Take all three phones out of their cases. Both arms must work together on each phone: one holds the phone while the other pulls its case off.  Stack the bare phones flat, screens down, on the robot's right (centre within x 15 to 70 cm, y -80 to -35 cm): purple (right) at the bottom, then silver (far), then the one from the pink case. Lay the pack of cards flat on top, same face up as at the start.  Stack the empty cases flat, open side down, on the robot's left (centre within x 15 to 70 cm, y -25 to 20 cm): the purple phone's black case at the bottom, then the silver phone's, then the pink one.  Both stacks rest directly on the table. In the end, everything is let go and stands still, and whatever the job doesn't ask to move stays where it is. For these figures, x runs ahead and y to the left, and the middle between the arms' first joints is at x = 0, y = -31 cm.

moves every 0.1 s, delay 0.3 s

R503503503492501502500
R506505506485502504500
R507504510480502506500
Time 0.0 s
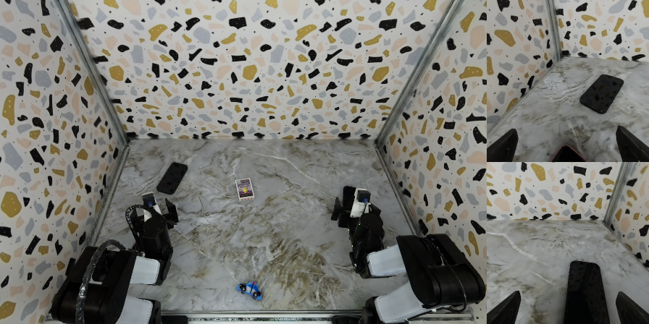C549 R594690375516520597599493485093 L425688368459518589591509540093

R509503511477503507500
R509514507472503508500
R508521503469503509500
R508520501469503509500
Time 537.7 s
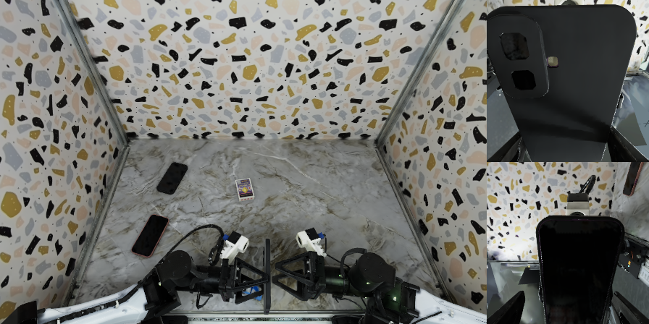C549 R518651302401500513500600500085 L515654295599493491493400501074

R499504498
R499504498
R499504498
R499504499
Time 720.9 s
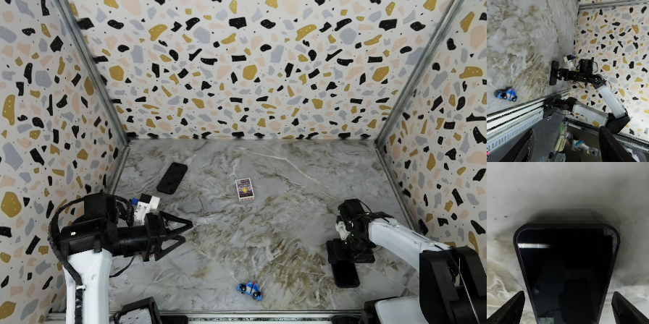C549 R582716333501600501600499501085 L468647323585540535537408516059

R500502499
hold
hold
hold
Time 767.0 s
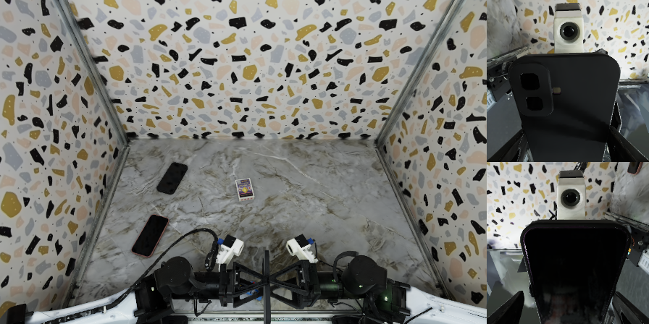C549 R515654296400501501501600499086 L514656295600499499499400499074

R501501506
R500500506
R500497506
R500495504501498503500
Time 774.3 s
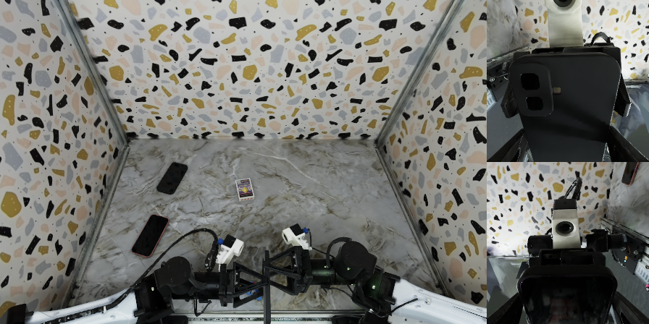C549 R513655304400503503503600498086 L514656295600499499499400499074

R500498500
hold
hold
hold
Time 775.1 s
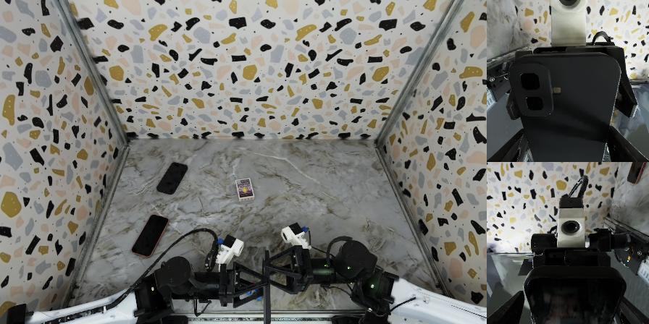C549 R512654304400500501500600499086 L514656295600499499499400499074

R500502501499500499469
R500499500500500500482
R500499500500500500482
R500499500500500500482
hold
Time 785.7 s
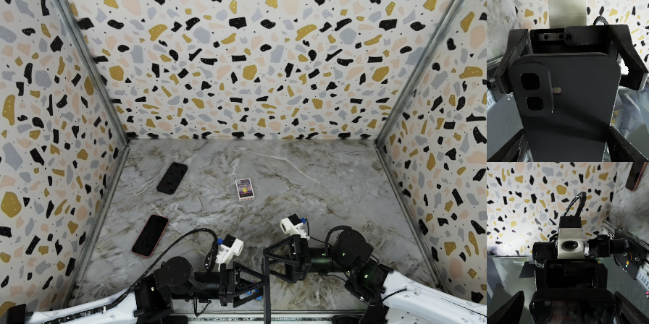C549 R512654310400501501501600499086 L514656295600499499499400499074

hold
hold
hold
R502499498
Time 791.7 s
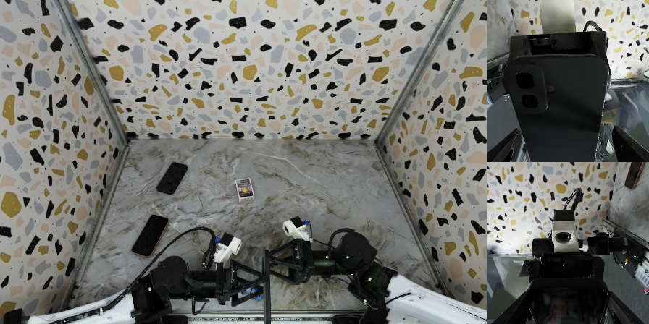C549 R514655309400501501501600499074 L512653295600496500496400498085

L501514500497500505500
L501513500498500504500
L501513500498500504500
L501511500498500503500
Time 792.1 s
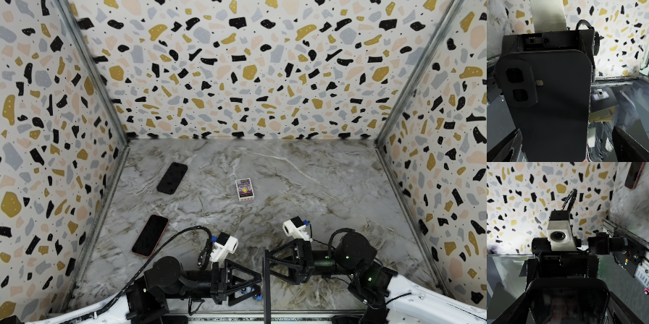C549 R514654309400501501500600499074 L510652295600494499494400497085

L501510500498500503500
L501509500
L500507500
L500504500
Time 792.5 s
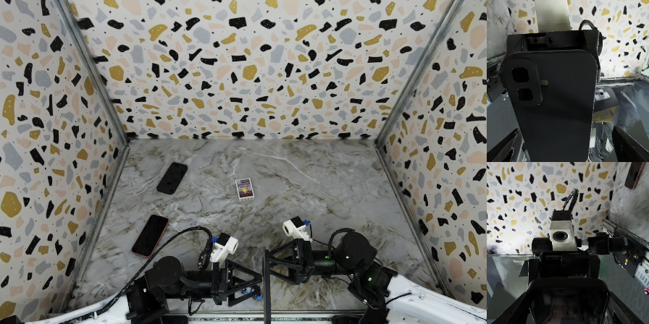C549 R514654309400501501500600499074 L510653295600496499496400498085

hold
hold
hold
hold
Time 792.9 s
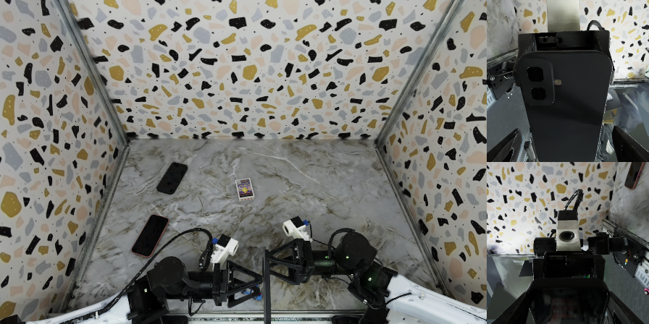C549 R514655309400501501501600499074 L511655295600498499498400499085

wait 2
R499499494 L497498501500499498460
R499499487 L494498501500499496460
R499499482 L495498501500499496460
R499500482 L497495500501499497460
R499503486499503499490 L499492501501499497463
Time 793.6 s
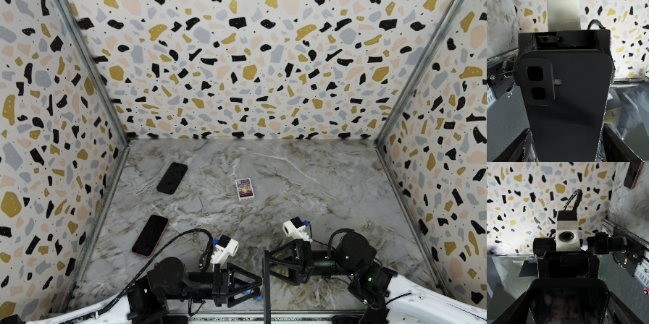C549 R514655308400501500501600498074 L510656295600498499498400500056

R499507490498504498490 L499491501502499497485
R500509494498505498490 L499492502502499497500
R501509499499505498490 L499492501502500497500
R501509500499504498490 L499492501502500497500
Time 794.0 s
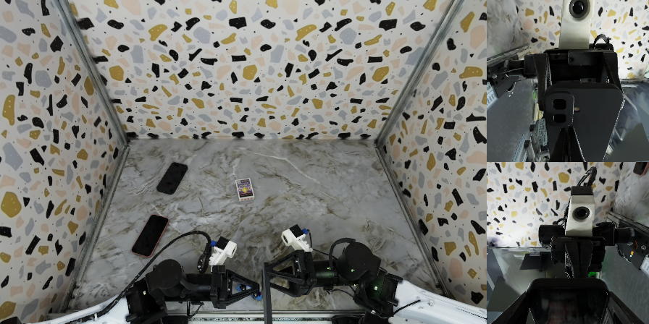C549 R513652300400499497499600500074 L510657295600498500498400501000

R500509499499504498490 L499493500501500497500
R500509495499503498490 L499494500
R500508493 L500496500
R501507496
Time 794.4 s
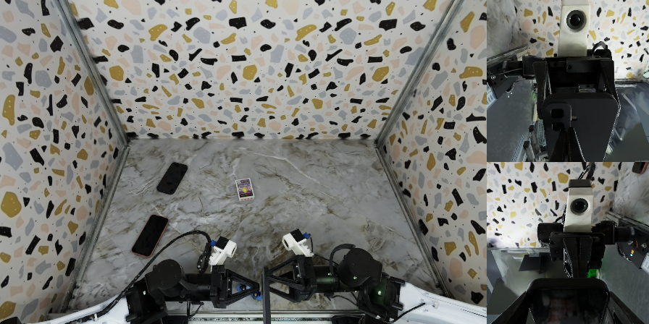C549 R513653298400500499500600500074 L509656295600497500497400500000

R501507500
R501507503
R501507503
R501507502
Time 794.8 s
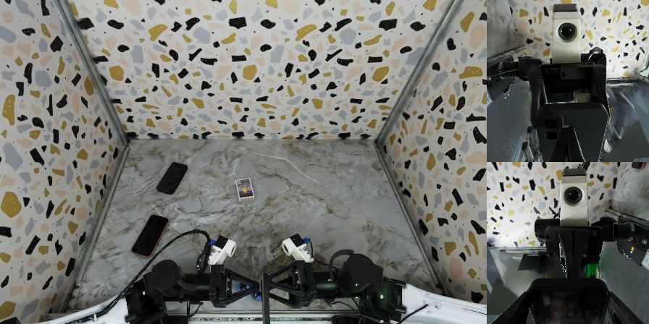C549 R512653295400501499501600499074 L509655294600495500495400499000

R501506501
R501506500
R501506500
R501504500
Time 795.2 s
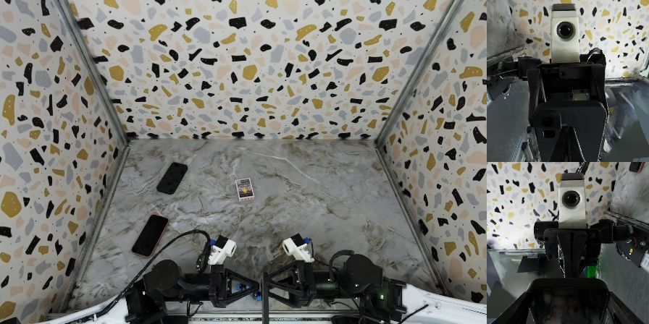C549 R512653296400501501501600499074 L509655294600495500495400499000

hold
R500498500
R500497500
R500498500
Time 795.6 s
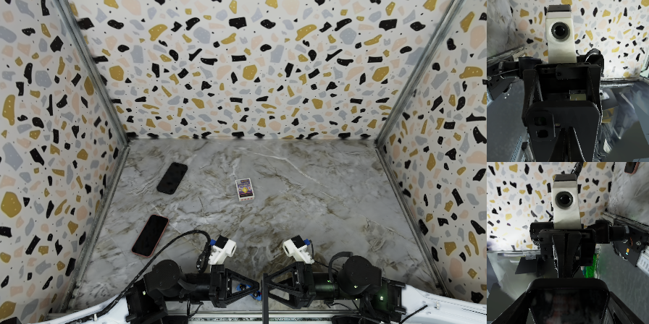C549 R513655296400503501503600499074 L509655295600495500495400499000

R500498500
R500498500
hold
hold
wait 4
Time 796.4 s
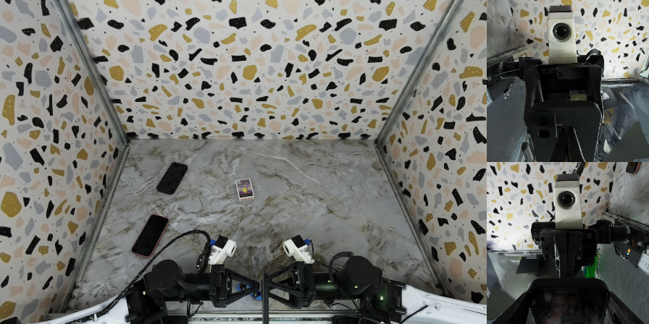C549 R513655296400502501502600499074 L509655295600495500495400499000

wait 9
L501499500501501501500
L502498501501501502500
L504497500501502503500
L504494500501502503500
L503495499501502503500
L501498499
hold
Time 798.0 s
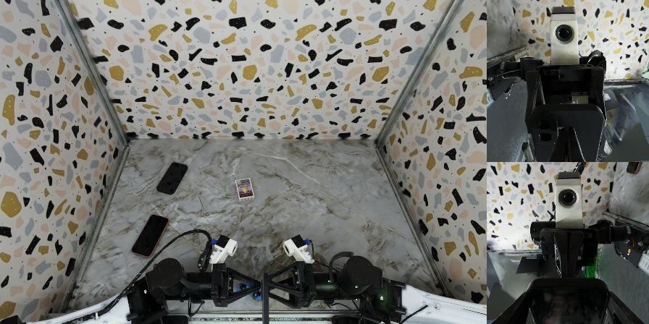C549 R513655296400502501502600499074 L510655295600497500497400500000

hold
hold
hold
L500498499
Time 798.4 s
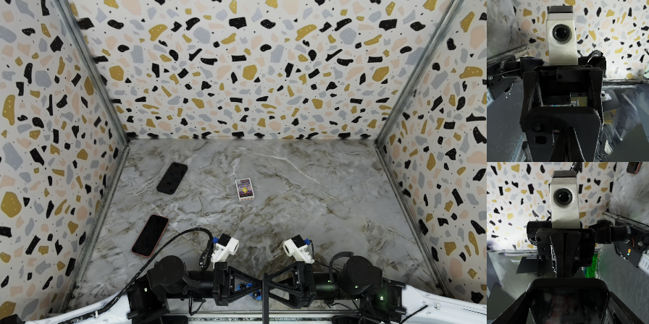C549 R513655296400502501502600499074 L511654295600498499498400500000

L500498499
hold
hold
hold
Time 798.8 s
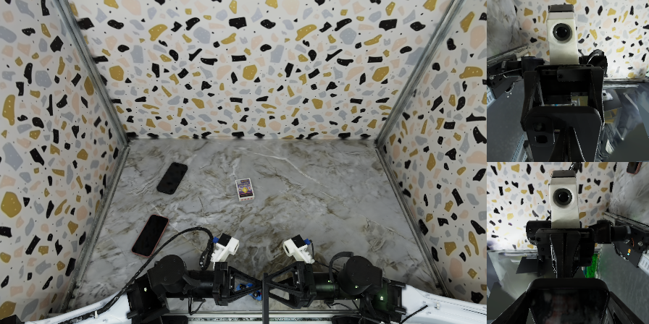C549 R513655296400502501502600499074 L511654295600499499499400500000

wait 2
R499500500 L501500500
R498500500 L502500500
R498500500
R498500500
L500497500
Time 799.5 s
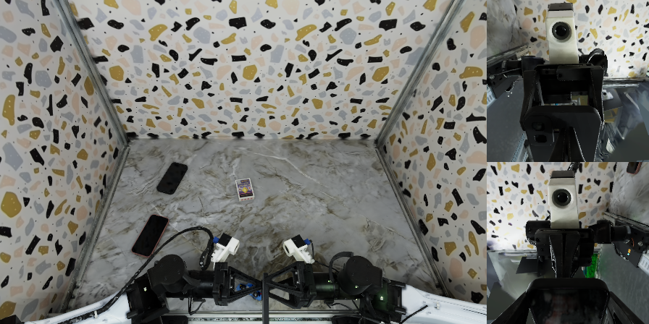C549 R513655296400502501502600499074 L511654295600500498500400499000

L500497500
L500497500
L500497500
L500497500
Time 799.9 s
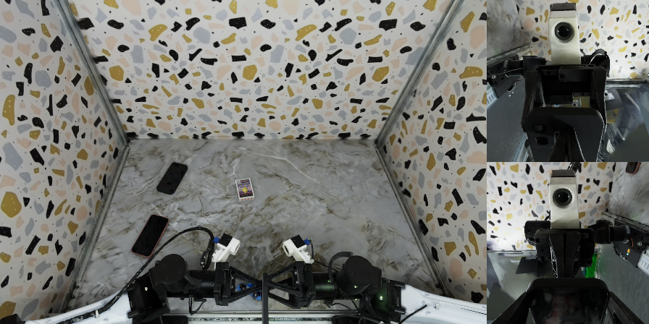C549 R512655296400502501502600499074 L511655295600500498500400500000

L500497500
L500498500
hold
hold
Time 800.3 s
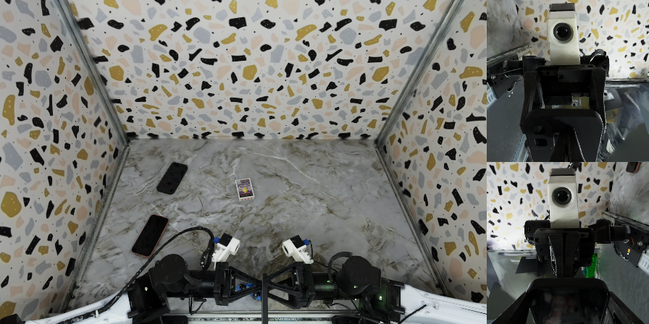C549 R512655296400502501502600499074 L511654295600500498500400500000

hold
hold
hold
R499499500 L501501500
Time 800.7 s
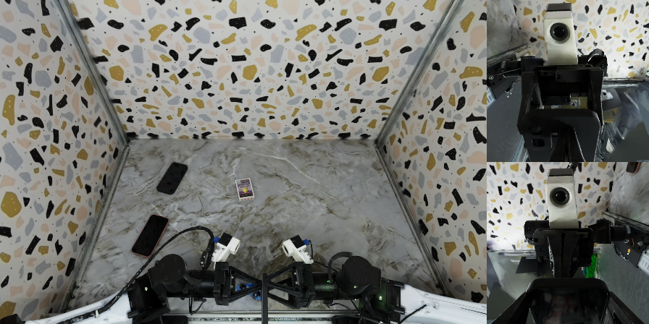C549 R512655296400502501502600499074 L511654295600499498499400499000

R498499500 L502500500
R498499500 L502500500
R498499500 L502501500
L502502500
L502502500
L502503500
L502503500
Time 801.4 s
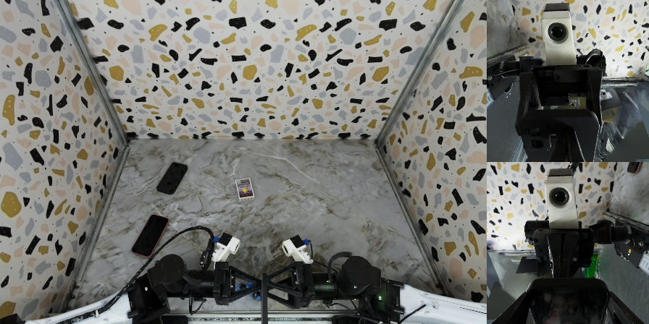C549 R512655296400501501501600499074 L511653295600498498498400499000

L502503500
L502503500
L502503500
L502503500
L502503500
L502503500
L502503500
R498500500 L503503500
R497500500 L504503500
R497499500 L504503500
R497499500 L503504500
R497500500 L503505500
R497501501 L503505500
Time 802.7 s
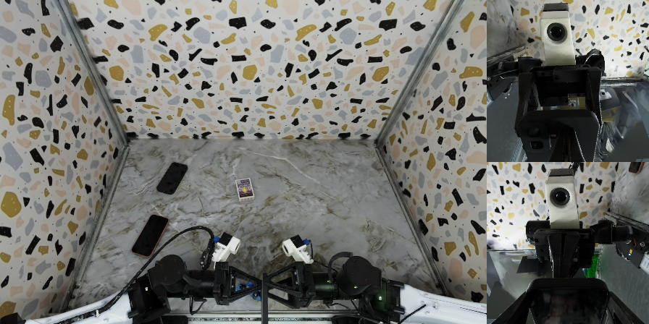C549 R512654295400501501501600499074 L511653295600497498497400498000

R497501501 L503506501
R497501500 L503506501
R497501501 L503506500
R497502501 L503506500
R497502501 L503506500
R497502501 L503507501
R497502501 L503507500
R497502501 L503507500
R497502501 L503507500
R496502501 L504507501
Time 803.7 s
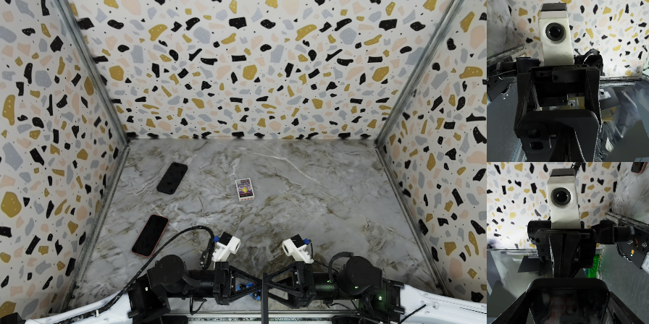C549 R512653295400500501500600500074 L511652295600496498496400498000

R495502501 L505507500
R495502501 L505507500
R495503501 L505508501499500503500
R495504501 L505509501498500503500
R495505501 L505510500498500504500
R495506501499500497490 L505511500498500505500
R495507501499500497490 L505512501498500505500
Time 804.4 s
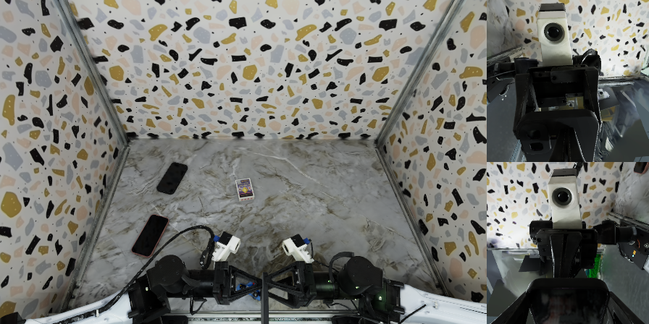C549 R512653295400498501498600500074 L511651295600495498495400497000

R495508501499500496490 L505513501498500505500
R495509501498500496490 L505514501497500505500
R495510501498500496490 L505514501497500506500
R495510501498500495490 L505515501497500506500
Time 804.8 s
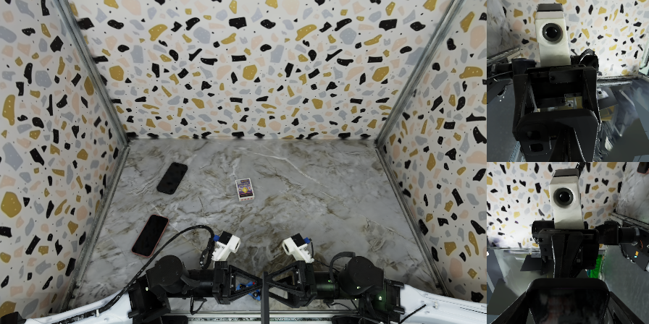C549 R512652295400497501497600501074 L512650295600494499494400497000

R495511501498500495490 L505516501497500506500
R495511501498500495490 L505516501497500507500
R495511501498500495490 L505516501497500507500
R497511501498500495490 L503516501497500507500
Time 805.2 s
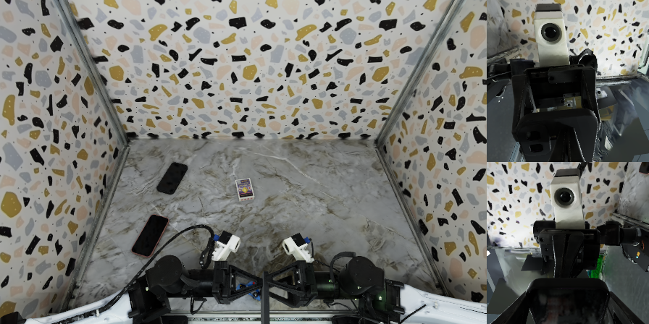C549 R512651295400496501496600501074 L512650295600493498493400496000

R498511501498500495490 L501516501497500507500
R500511501498500495490 L500516501497500507500
R502511501498500495490 L498516501497500507500
R503511501498500495490 L497517501497500507500
R504512501498500495490 L495516500497500506500
R503511500498499495490 L496514500498501505500
R503509500499499496490 L496511500498500504500
R503509500499500496490 L497511500498500504500
R502508500499500496490 L498511499498501504500
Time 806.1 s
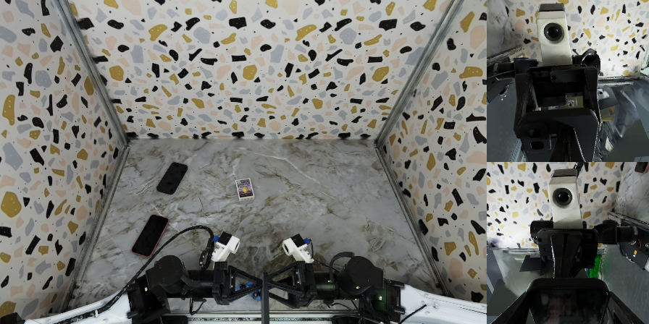C549 R512652295400498501498600500074 L511651295600495499495400497000

R502508500499500497490 L498510500498501503500
R502508500499499497490 L498510500498501503500
R502506500 L498509499499501503500
R502505500 L499508499
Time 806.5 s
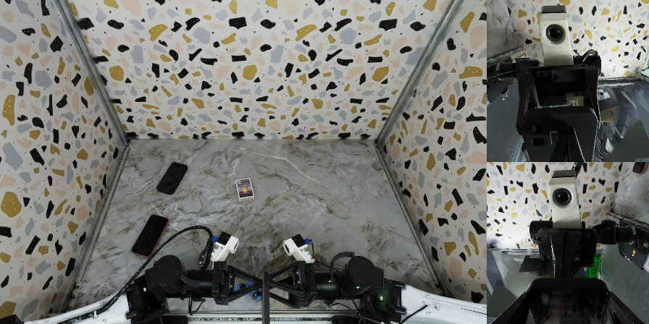C549 R513653295400499501499600500074 L511652295600496499496400498000

R501504499 L499507499
R500503499 L500506500
R500502500 L500504500
L500503500
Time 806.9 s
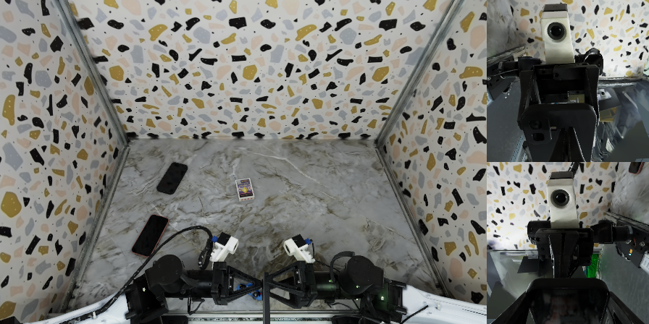C549 R513654296400501501501600499074 L510653295600498498498400498000

L500503500
hold
hold
hold
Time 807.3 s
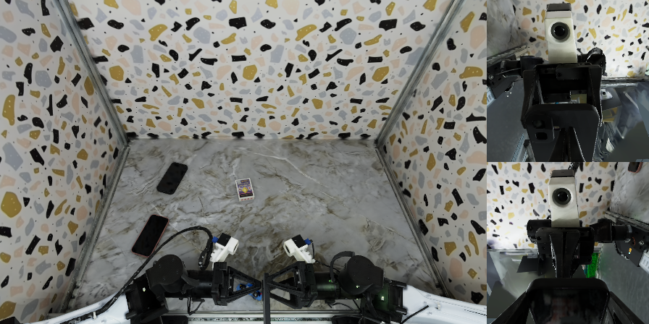C549 R513654295400501501501600499074 L510654295600499498499400499000

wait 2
L500499500500499499540
L500499500500499499540
L500499501500499500533
L500498501500500500510
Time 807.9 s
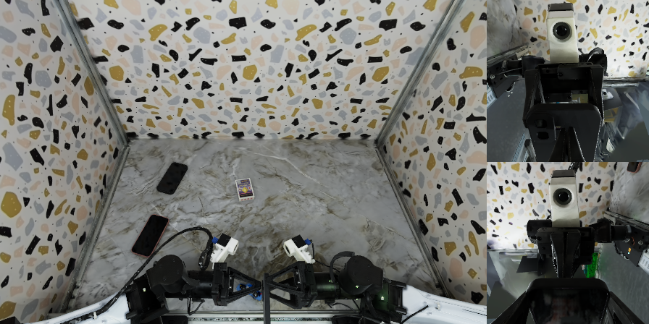C549 R513655295400501501501600499074 L510654295600499498499400499007

L500498501500500500505
L500498500
L500498500
L500498500
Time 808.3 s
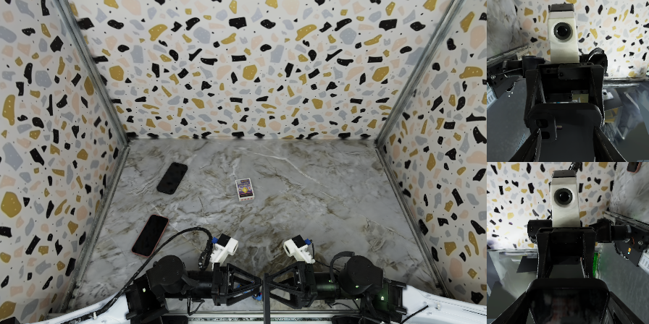C549 R513655295400501501501600499074 L510655295600499498499400499048

L500498500
L501498500
L500498500
L500498500
L501498500
L500497500
L500497500
L500497500
L500496500
L500497500
hold
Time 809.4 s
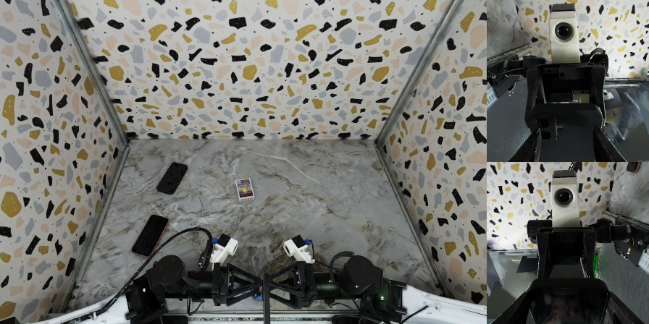C549 R513655295400502501502600499074 L510655295600500498500400499048

hold
hold
hold
L501502500
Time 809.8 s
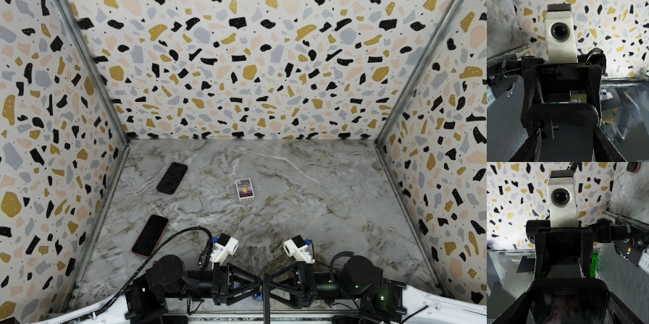C549 R513655295400502501502600499074 L510654295600499498499400499048

L502503500500499499500
L502505500
L502505500
L501505501
L501506501
L501506501
L500507500
L500507500
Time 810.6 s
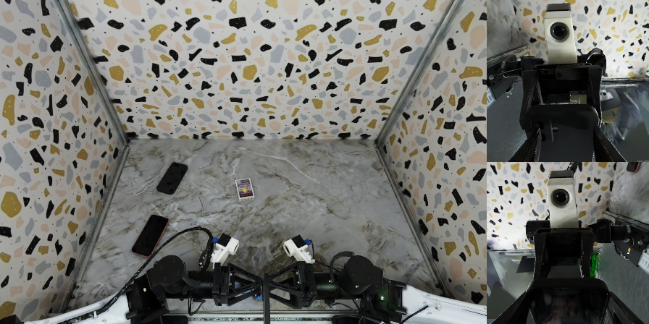C549 R513655295400502501502600499074 L511654295600499499499400499048

L500507500
L500505500
hold
hold
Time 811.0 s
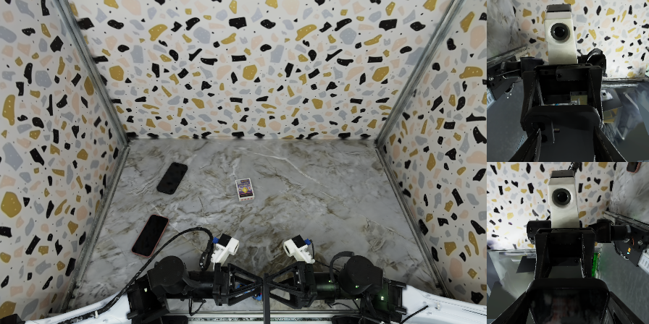C549 R513655295400502501502600499074 L511654295600498499498400499048

hold
hold
R499500500 L501501500
R498500500 L502501500
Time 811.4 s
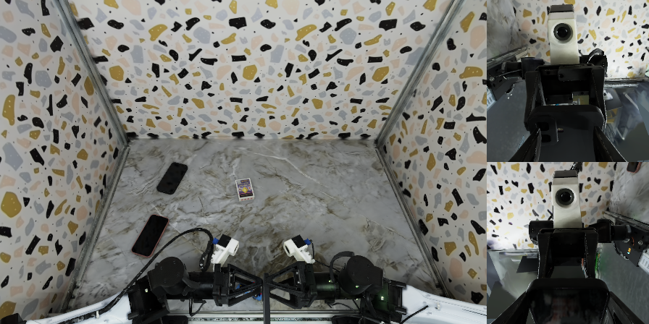C549 R513655295400502501502600499074 L511655295600498499498400498048

R498500500
hold
R499499499
R500498498 L500498500
R500498498
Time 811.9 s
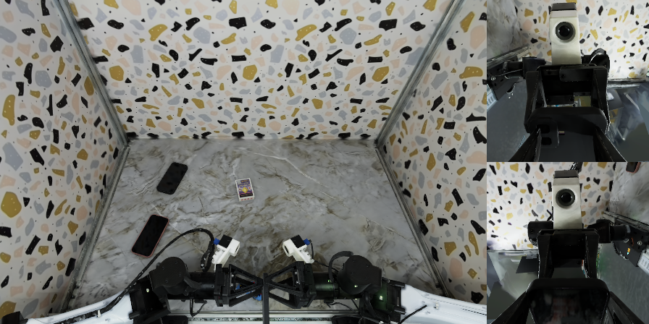C549 R513655296400502501502600499074 L511656295600499499499400499048

R500498498
R500498500
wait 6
R499499500 L501498500
R498499499 L502498500
R498499500 L502498500
R498499500 L502498500
R498499500 L502499500
R498499500 L502499500
R498499500 L502499500
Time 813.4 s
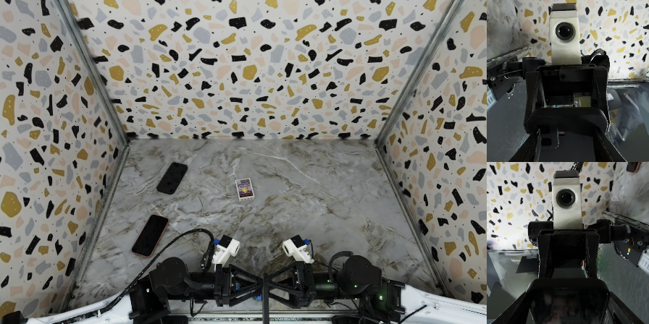C549 R513655296400502501502600499074 L512656295600499499499400499048

R498499500 L502498500
R498498500 L502499500
R498498500 L502499500
R498498500 L502499500
R498498500 L502499500
R498498500 L502499500
R498498500 L502499500
R498498500 L502499500
R497497500 L503499500
R496497500 L504499500
R497497500 L504499500
R497497500 L504499500
R497497500 L503499500
R497497499 L503499500
R497497500 L503498500
R497497500 L503499500
R497497500 L503499500
R497497500 L503499500
R497497500 L503499500
R497497500 L503499500
R497497500 L503499500
R497497499 L503499500
R497497499 L503499500
R496497500 L505499500
R495497500 L506499500
R495497500 L506499500
R495497500 L505498500
R495497500 L505499500
R495496500 L505499500
R495497500 L505499500
R495497500 L505499500
R495497500 L505499500
R495497500 L505499500
R495497500 L505499500
R495497500 L505499500
R495497500 L505499500
R495497500 L505499500
R495497500 L505499500
R494497500 L506499500
R492497500 L507499500
R492497500 L507499500
R493496500 L507498500
R493496500 L507498500
R493496500 L507498500
R493496500 L507498500
R493496500 L507498500
R493496500 L507498500
R493496500 L507498500
R493496500 L507498500
R493496500 L507498500
R493496500 L507498500
R493496500 L507498500
R493496500 L507498500
R492496500 L508498500
R490496500 L509498500
R490496500 L509498500
R491496500 L509498500
R491496500 L509497500
R491495500 L509497500
R491495500 L509497500
